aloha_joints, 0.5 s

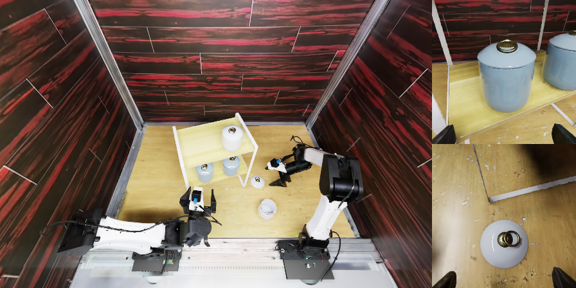R joints -7 111 67 -55 -49 -102, 317 -212 65, -2 76 -65, 100 1 -1, 86. L joints -85 54 17 15 -78 -22, 182 122 196, 99 -11 -10, -11 -99 -2, 85. Camera -114 59 876, 62 0 -78, 0 -100 0
[-1.490, 0.938, 0.292, 0.258, -1.358, -0.376, 0.98, -0.121, 1.933, 1.170, -0.960, -0.857, -1.782, 0.99]

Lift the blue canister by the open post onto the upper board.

[-1.493, 0.950, 0.320, 0.210, -1.377, -0.402, 1.00, -0.121, 1.933, 1.170, -0.960, -0.857, -1.782, 1.00]
